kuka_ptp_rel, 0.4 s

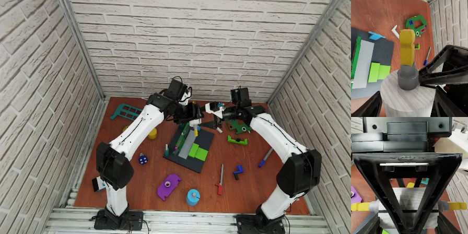R joints 18 100 90 -34 -61 -60, 368 -30 292, 5 94 -34, 95 5 30, 66. L joints -31 106 109 -54 26 -37, 369 -6 285, 25 -67 -70, -17 -74 65, 71. Camera -111 93 905, 61 -2 -79, 2 -100 4

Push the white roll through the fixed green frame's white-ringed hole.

R: PTP_REL {A1 0.00, A2 -0.10, A3 -0.19, A4 0.14, A5 -0.17, A6 0.12}
R: GRIP(53.8)
L: PTP_REL {A1 -0.02, A2 0.06, A3 0.26, A4 -0.31, A5 -0.06, A6 0.06}
L: GRIP(41.0)
